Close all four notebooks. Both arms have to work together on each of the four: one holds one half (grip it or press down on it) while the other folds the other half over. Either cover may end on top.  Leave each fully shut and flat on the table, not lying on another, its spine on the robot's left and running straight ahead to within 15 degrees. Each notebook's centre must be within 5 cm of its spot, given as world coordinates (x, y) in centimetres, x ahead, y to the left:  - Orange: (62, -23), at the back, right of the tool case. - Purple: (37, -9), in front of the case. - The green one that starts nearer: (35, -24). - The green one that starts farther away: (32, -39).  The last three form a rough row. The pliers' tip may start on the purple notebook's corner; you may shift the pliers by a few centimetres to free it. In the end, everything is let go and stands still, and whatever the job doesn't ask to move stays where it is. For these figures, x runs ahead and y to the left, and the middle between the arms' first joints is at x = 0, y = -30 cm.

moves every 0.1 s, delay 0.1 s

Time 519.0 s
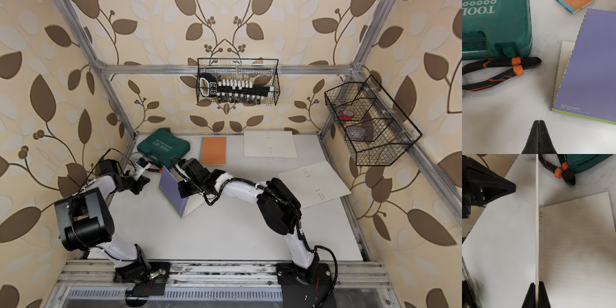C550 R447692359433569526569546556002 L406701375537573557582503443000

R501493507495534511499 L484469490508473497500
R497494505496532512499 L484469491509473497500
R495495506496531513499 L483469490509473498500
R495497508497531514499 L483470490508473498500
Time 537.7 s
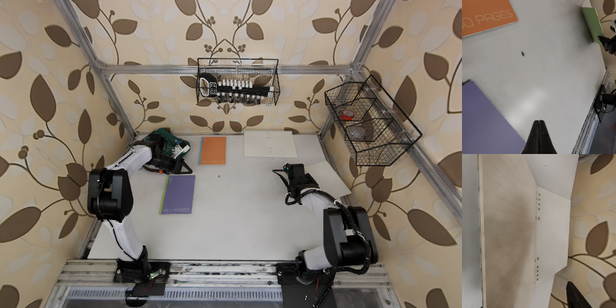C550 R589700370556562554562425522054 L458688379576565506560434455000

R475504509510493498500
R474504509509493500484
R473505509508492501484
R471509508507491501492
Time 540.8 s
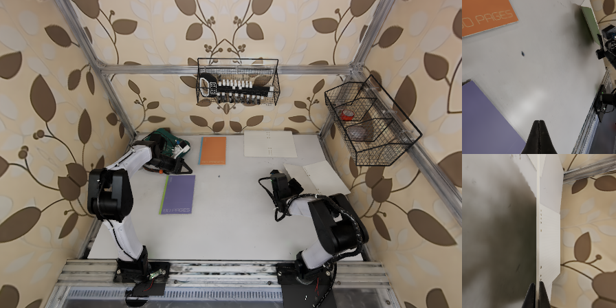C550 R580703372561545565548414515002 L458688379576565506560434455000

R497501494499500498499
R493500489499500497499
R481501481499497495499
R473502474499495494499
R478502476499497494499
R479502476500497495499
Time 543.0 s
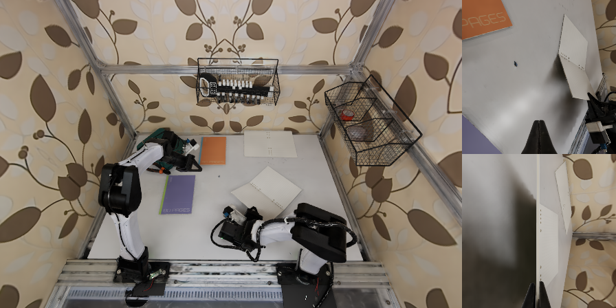C550 R526704343524542588531411534002 L469690384575566502562431463000

R469501485502492498499 L536511519491494501500
R472502486502493498499 L538512517491494501500
R476502488502493497499 L538513517491494501500
R479502489502494497499 L538513516491494501500
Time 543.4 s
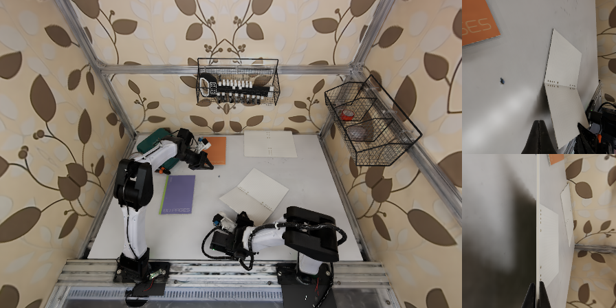C550 R515705338514542590529412537002 L482694389575566498563428471000

R483502491502495497499 L539514514491495501500
R485503492502495497499 L539514512490495502500
R487503493502496497499 L538515511490495502500
R489502495502497497499 L538516508490495502500
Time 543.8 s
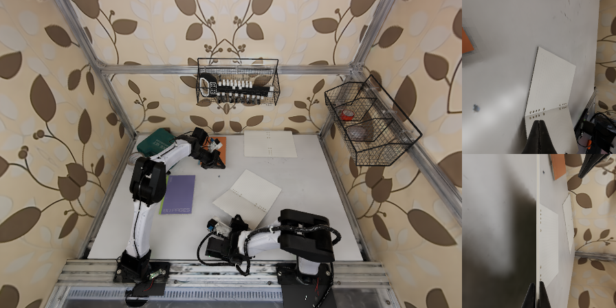C550 R509705335509541591527411538002 L496698393575566494564426478000

R491502496501498497499 L537518505489495502500
R494502497501498497499 L536518504490495503500
R496502498501499497499 L536520505491495502500
R498502498501499497499 L535521505493496501500
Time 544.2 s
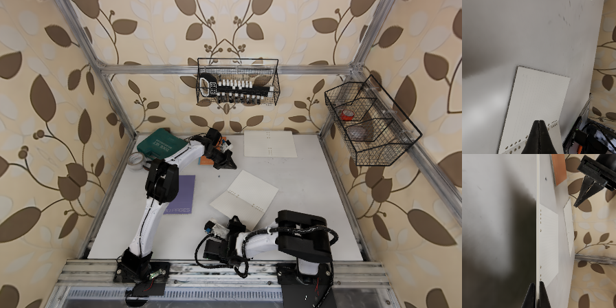C550 R507705334507541591526411538002 L510702395574566490565425486000

R498502499501499497499 L526518505495496501500
R499503499501499497499 L517520505497497501500
R499502499501499497499 L510520507500498500500
R499502499501499497499 L505521507
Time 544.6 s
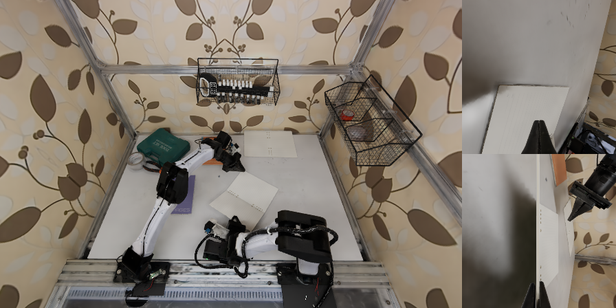C550 R507705334506541591526411538002 L519708394574566488565425490000

R499502499 L502522506501499500500
L500517505
L498519503
L497520501
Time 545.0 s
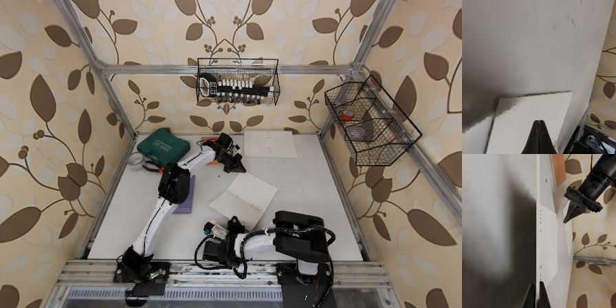C550 R506705333507540591524410537002 L520711396575565489565424490000

L497521501
L496521500499499502500
L497515502
L496516502
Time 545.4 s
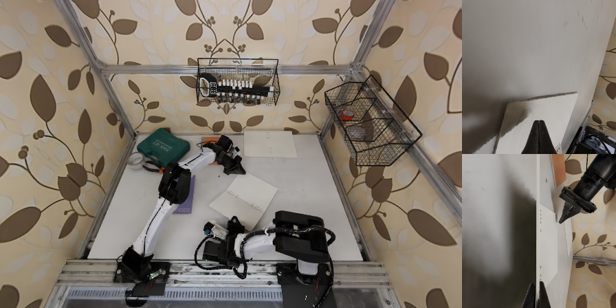C550 R506705333507540591524410537002 L520714395575566488565425490000

L495519502
L495520501
L495520501
L495519501
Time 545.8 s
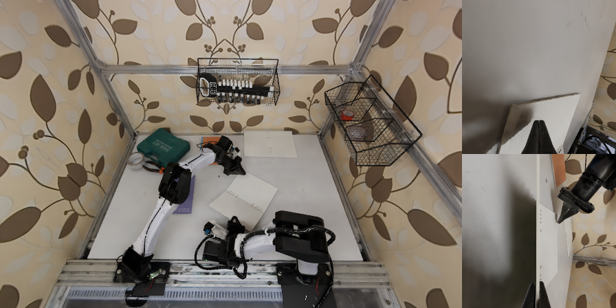C550 R506705333507540591524410537002 L520716395574566488565425490000

L496516501
L496514501
L496514501
L496513501
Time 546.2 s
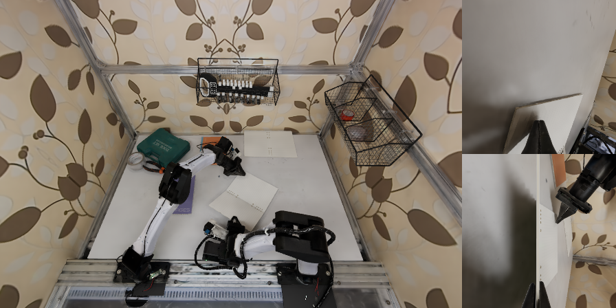C550 R506705333507540591524410537002 L520717395574566488565425490000

L496513501
L496512501
L496510501
L496510500
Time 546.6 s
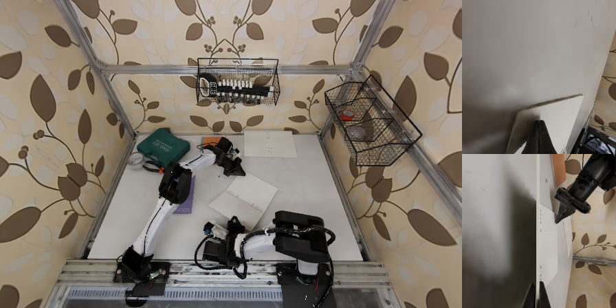C550 R506705333507540591524410537002 L520717395575565488565424490000

L496509500
L496509500
L497508499
L497508499
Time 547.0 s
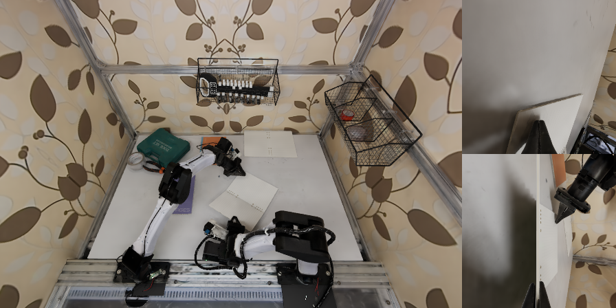C550 R506705333507540591524410537002 L520718395575564488564424490000

L497508499
L497508499
L497508499
L497508499
L497507499
L497507499
L497507499
L497507499
L497507499
R500501499495499501499 L497507499
R500502499490499503499 L497507499
R501497500483498506499 L497507499
R503493501477497508499 L497507499
R504490502473495511499 L497507499
R505490502472494511499 L497507499
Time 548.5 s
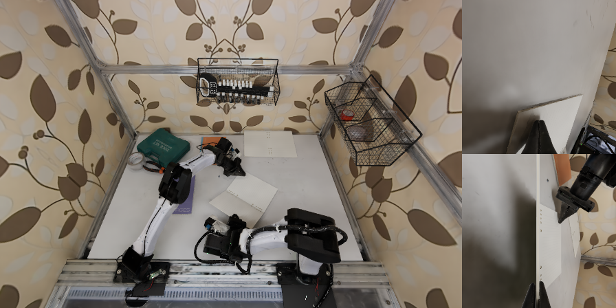C550 R507702335504550587531417546002 L520718395576564488564424489000

R507492502473494510499 L497507499
R507493501473493510499 L497507499
R506493501473493510499 L497507499
R506493501472492511499 L497507499
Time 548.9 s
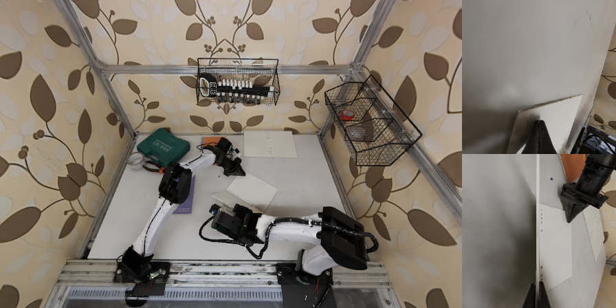C550 R510696339495567574542434562002 L520718395576564488564424489000

R506493501472492512499 L497507499
R506494500472492513499 L497507499
R506495500473491513499 L497507499498499502500
R506495500474491514499 L497507499498499502500
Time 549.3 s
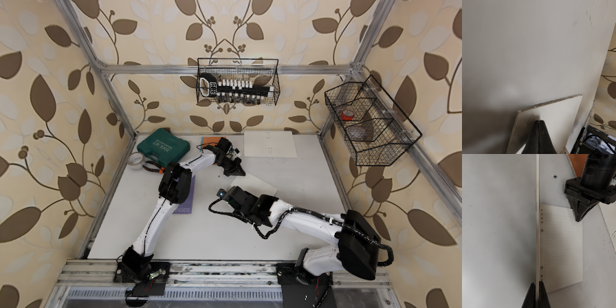C550 R513691345485580558550455574002 L520718395576564488563423489000

R507495501474492514499 L497507499498499502500
R507495501474492515499 L497507499498499502500
R507495502475493515499 L497507499498499502500
R508496502476493515499 L497507499498499502500
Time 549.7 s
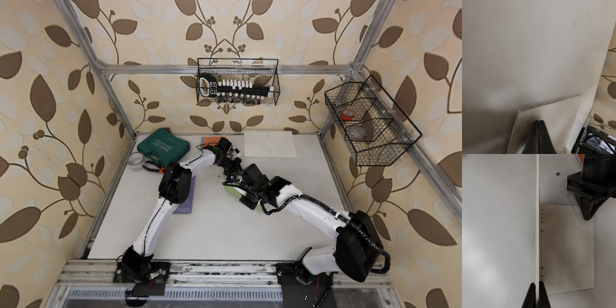C550 R517689351473588540554480582002 L520718395576564488563423489000

R509496503476494515499 L497507499498499502500
R509496504476495515499 L497507499498499502500
R510497505477495515499 L497507499498499502500
R510498506478496515499 L497507499498499503500
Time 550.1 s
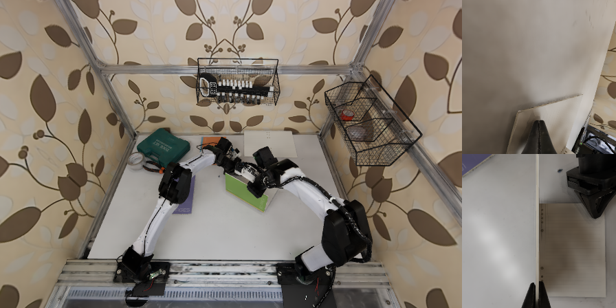C550 R522688358461590521555505583002 L520717395576564488563423489000

R511499507481497513499 L497507499498499503500
R510499508484498511499 L497507499499499502500
R509499507490499507499 L496500496497499503500
R508499507494499504499 L495493491494499505500
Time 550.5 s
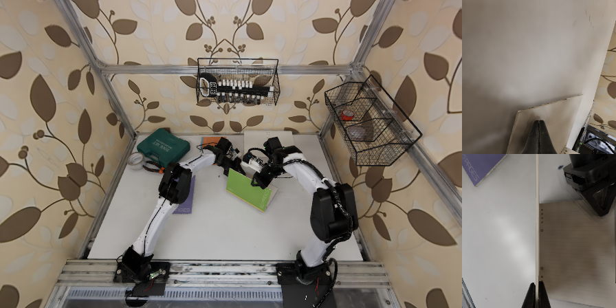C550 R525689363450586504554527580002 L520717395576564488563423489000

R506498505497500502499 L489479491494500505500
R505498506 L482466491494500505500
R504498503499501502499 L484464492495501503500
R502498505499503502499 L481453497499501499500
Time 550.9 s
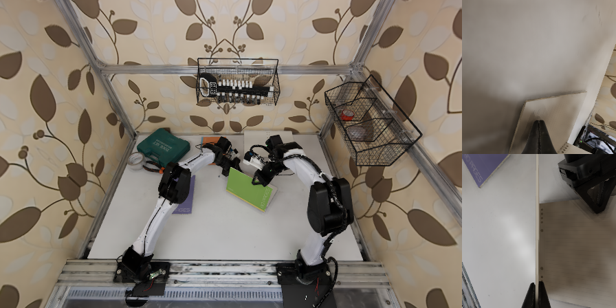C550 R526689365448585500552532579002 L516717394572568486568427493000

R501497508499505503499 L478442501503502496500
R499497510499506503499 L478435504506503494500
R494496513498510504499 L475426505510503492500
R495495512499509504499 L487427504511504490500
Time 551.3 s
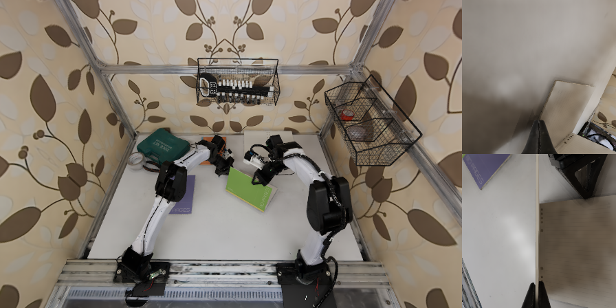C550 R526689365447585499553534578002 L507717394568572483572431496000

R497495511500508503499 L500429501511504489500
R494494514501510504499 L499427503513505488500
R489493517501513505499 L491427503514505488500
R482493518500516506499 L481422500516506488500
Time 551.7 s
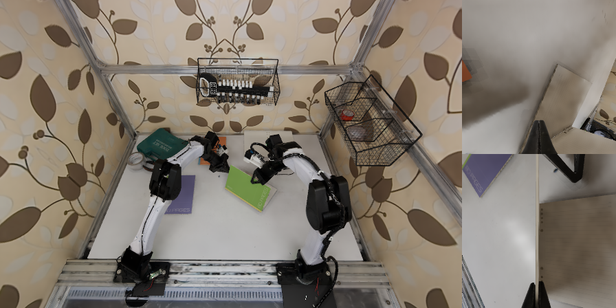C550 R525689367445584501558537573002 L501712395568572485572431491000

R485494515500513506499 L486425502515504488500
R483495514500514506499 L483423501516505488500
R483497514499515507499 L485426499516506488500
R479498513498518508499 L478430493517507488500
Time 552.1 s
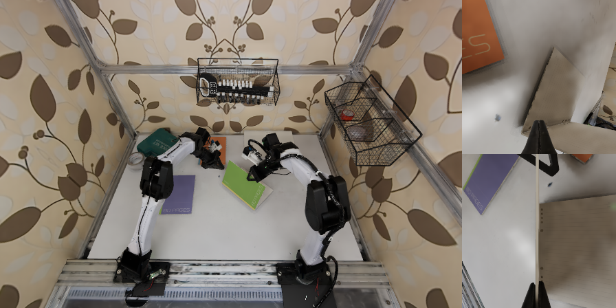C550 R520689370443582506564540566002 L492705396568572489571431485000

R476497513498519509499 L472430491518506488500
R477495514499519509499 L471430491519506487500
R477492514500520510499 L473431490522507487500
R478491515501521510499 L475436487523508487500
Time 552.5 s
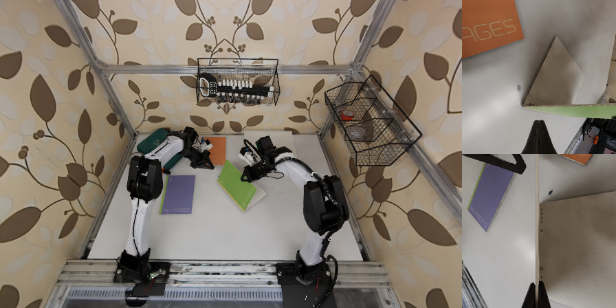C550 R513691371440579510571547553002 L479700393568573492570432478000

R479490515502521509499 L478441485522508487500
R480488514502521509499 L479446485522507487500
R480488513503522509499 L479450483522507487500
R482488513503522509499 L481454481522506488500
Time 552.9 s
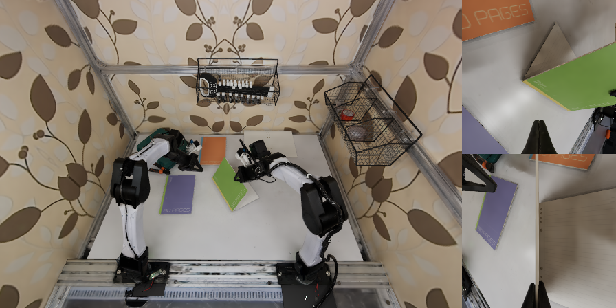C550 R506693372437576517575553540002 L466698387569573496568434469000

R478488512503525511499 L484457482521506488500
R475488512503527513499 L487460482519505488500
R473490510503529513499 L497459490516504489500
R471491508502529514499 L505457497513502489500
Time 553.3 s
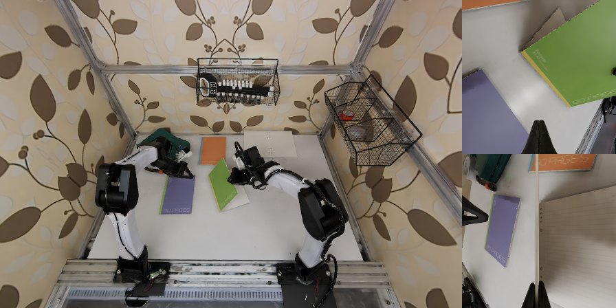C550 R498694371436572527577559524002 L456699378569572499567436463000

R474494506502527513499 L512455504512502489500
R477496504501525512499 L513455505511502489500
R482497504501521510499 L513455504511502489500
R484498503501517509499 L513455504511502489500
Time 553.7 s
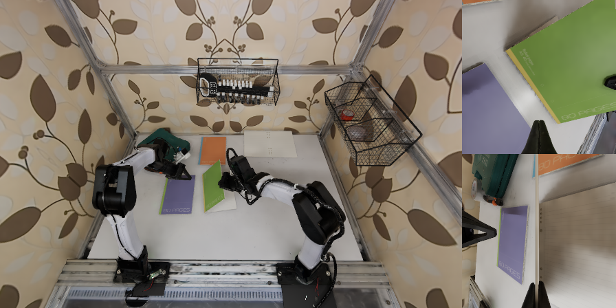C550 R488696368436567538575566509002 L455699377569572500567436462000

R489497505501513510499 L513455505511502489500
R491497505501509510499 L512458504510501490500
R496497506502507511499 L511466504508501491500
R499498505502505512499 L509477504505501494500
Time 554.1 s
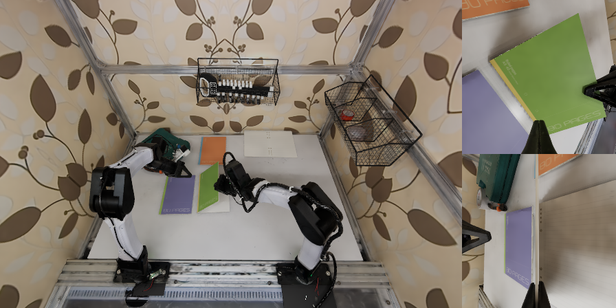C550 R484697367436564542571570502002 L456692377573569504563435458000

R503499505502504512514 L506488503502501496500
R505500505501503511505 L502497501
R505500505501503509506
R504496508502503508500 L500503500
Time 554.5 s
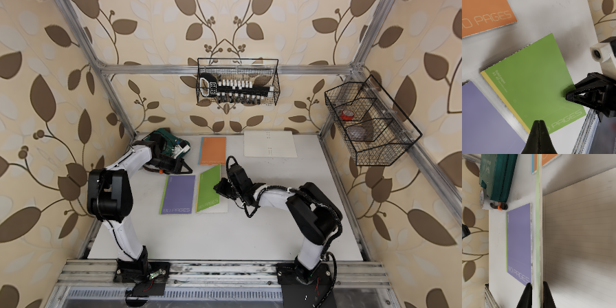C550 R484700365432561541567574499008 L458687378576565506560434455000

R503493510504503508517 L500503500
R503492510505503507513 L500503500
R507498511505503507516 L499503500
R510503511505503506510 L499503500
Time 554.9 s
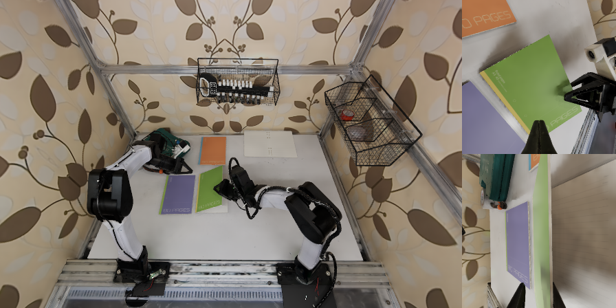C550 R485702364431559541564576499025 L458687378576565506560434454000

R515510510505503505510 L499503500
R519514509504503504505 L499503500
R513505509505502504500 L499503500
R514498510506502504500 L499503500
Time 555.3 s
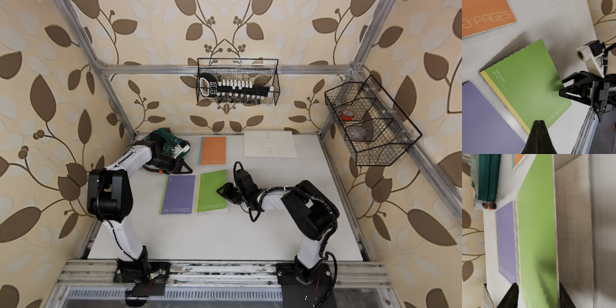C550 R490709364431560540564576496036 L458687378576565506560434454000

R515492510506502503500 L500503500
R514491509506502503500 L500503500
R514485510507502503500 L500503500
R512478509507502504500 L499502500
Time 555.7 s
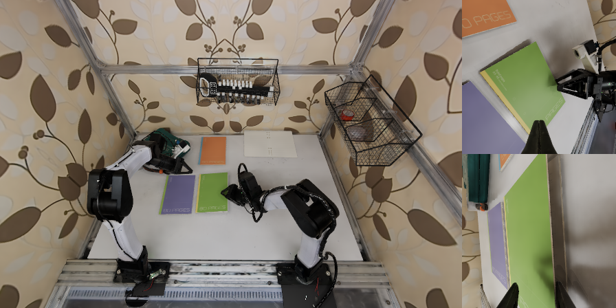C550 R494713364432562540565576494036 L458687378576565506560434455000

R512474510508502504500
R511472510508502504500
R510476508507502503500
R510481506505501502500
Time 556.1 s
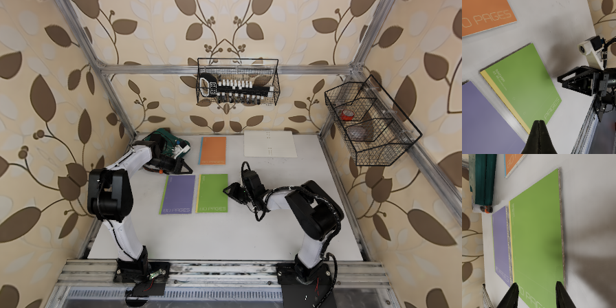C550 R497709365431559541564577496036 L458688378576565505560434455000

R511483505505501502500
R512482505505502502500
R511481505505502502500
R508482505505502502500
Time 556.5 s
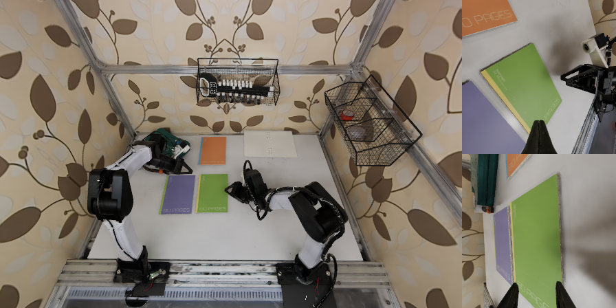C550 R499708365431560541564577496036 L458688379576565506560434455000

R506485506505502502500
R505487506505502502500
R505487506505502502500
R505486507506502502500
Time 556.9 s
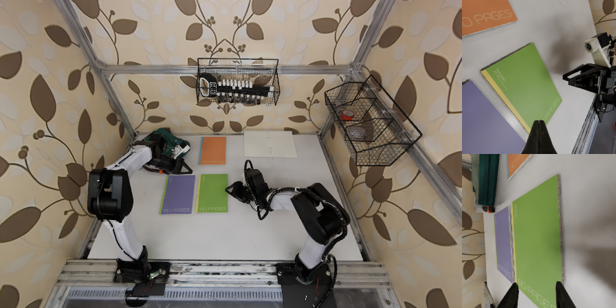C550 R499707365431560541564577496036 L458688378576565505560434455000

R504487506505502502500
R502490505504501502500
R501494504503501502500
R500498503
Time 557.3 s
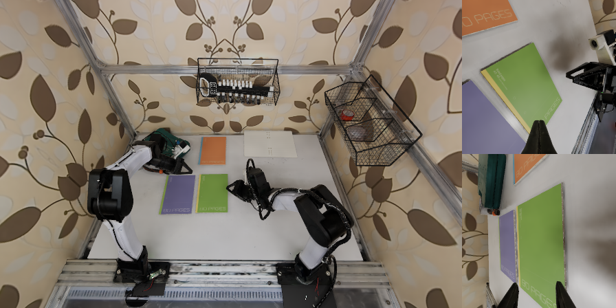C550 R500704366430557543563578497036 L458688378576565505560434455000

R500499502
R499499502
hold
hold
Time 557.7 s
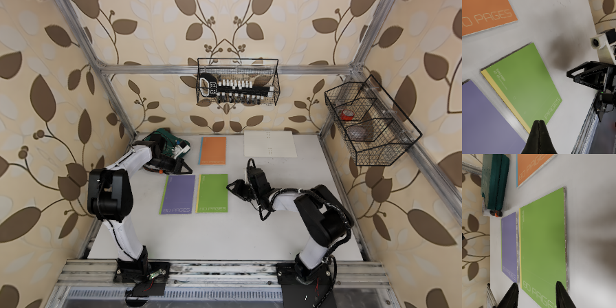C550 R500704367430556544562579499036 L458688378576565505560434455000

hold
hold
R505507506499501494505
R510512512498502489505
R513513526499503483511
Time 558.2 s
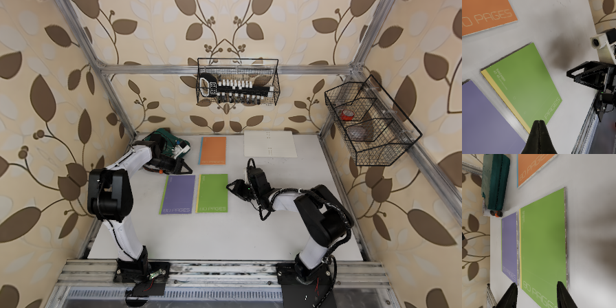C550 R501704367431556545563578499040 L458688378576565505560434455000

R515513537500503480509
R514514533500503481505
R516515532500502480510
R517516532499502479510
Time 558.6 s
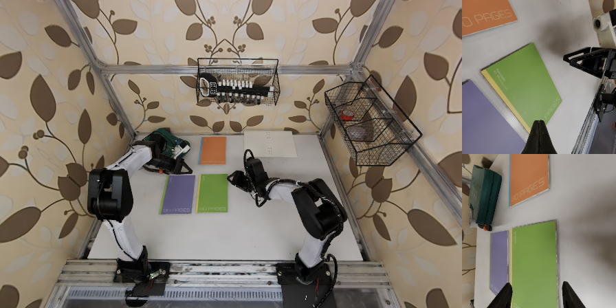C550 R503703379440563549572569499052 L458688378576565505560434455000

R516514535500502480505
R518512537500502480510
R519512537500502479509
R518512534500501480505
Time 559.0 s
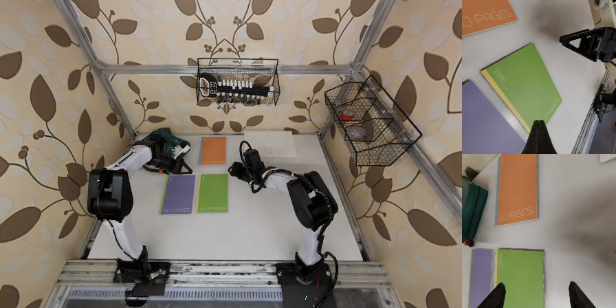C550 R506703392452569553582557500065 L458688378576565505560434455000

R519513534500501479510
R521514534499501478510
R520514531498502479505
R521513532498502480509
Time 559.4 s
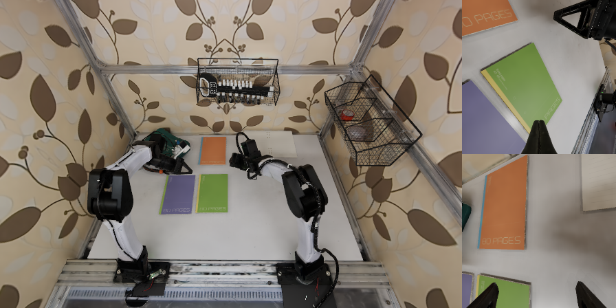C550 R510703405464574558590543501077 L458688378576565505560434455000

R522513532498501480509
R520512529499501482506
R521513529499501481507
R522513530498501480507
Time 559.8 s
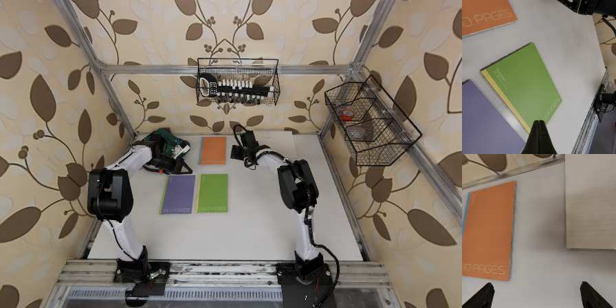C550 R514703417476576561596529501087 L458688378576565505560434455000

R519513526498501482500
R522514527498501481500
R524516524497501481500
R521514523497501482500
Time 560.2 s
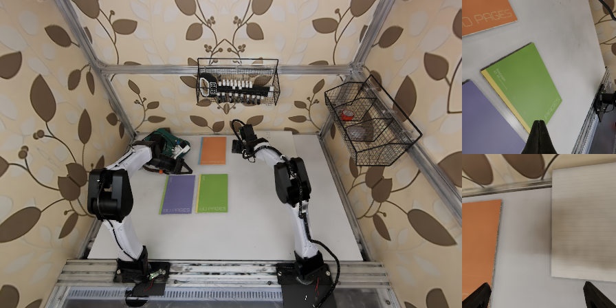C550 R518702429488576564599516501092 L458688378576565505560434455000

R521515518496502483500
R519515513496501485500
R517515511496501487500
R516516508496501488500
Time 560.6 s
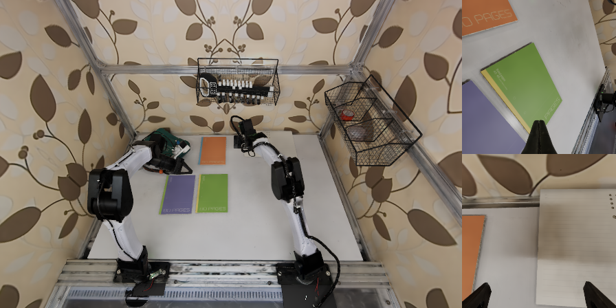C550 R522702437497575566600504500092 L458688378576565505560434455000

R514516506496502490500
R511516503495501491500
R510515502495501492500
R510514502496501492500
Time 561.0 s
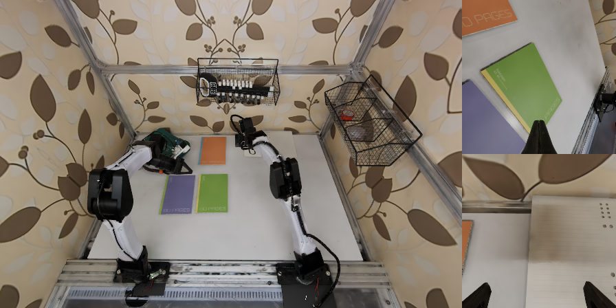C550 R525703441502574567600497500092 L458688378576565505560434455000

R512515501496502492500
R512516502496502492500
R510515501495502493500
R508515499495501494500
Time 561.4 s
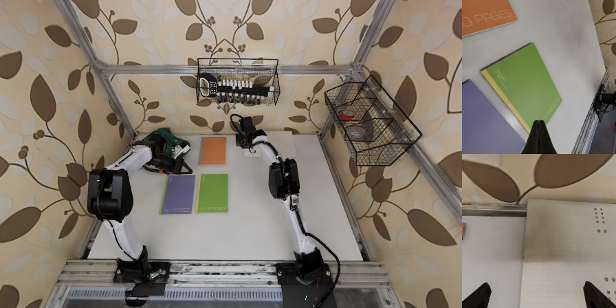C550 R526703443506574567600493499092 L458688378576565505560434455000

R507515496495501495500
R506516494495501496500
R506515495496501496500
R505515495496501497500
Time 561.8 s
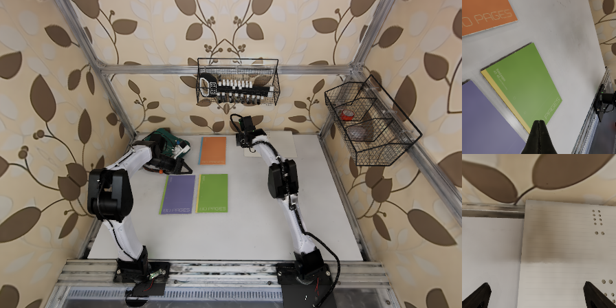C550 R527703443507574567600491499092 L458688378576565505560434455000

R505514495496501497500
R504514496496501498500
R503512496497501498500
R501507498
